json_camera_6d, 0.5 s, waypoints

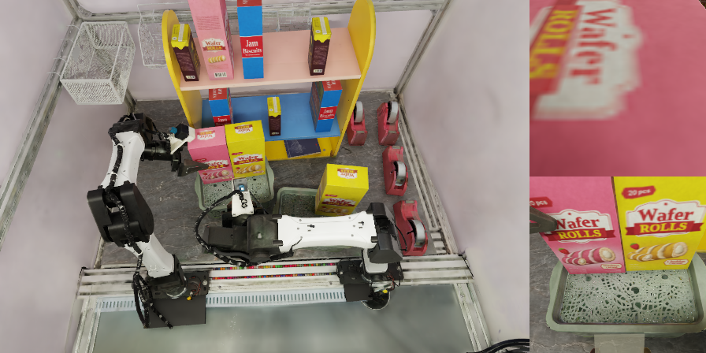R -71 68 798, -21 -48 85, 98 -12 18, 23. L -186 -69 891, 92 4 39, 15 88 -45, 83. Camera 992, -2 -47 -88
{"right": {"position": [-0.071, 0.068, 0.798], "rotation": [-0.020, -0.869, -0.495, 0.977, -0.123, 0.176], "gripper": 0.023}, "left": {"position": [-0.186, -0.069, 0.891], "rotation": [0.361, -0.470, -0.805, 0.148, 0.882, -0.448], "gripper": 0.083}}

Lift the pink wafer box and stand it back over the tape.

{"right": {"position": [-0.070, 0.067, 0.796], "rotation": [-0.024, -0.870, -0.492, 0.977, -0.123, 0.171], "gripper": 0.017}, "left": {"position": [-0.186, -0.069, 0.891], "rotation": [0.357, -0.477, -0.803, 0.155, 0.878, -0.453], "gripper": 0.049}}
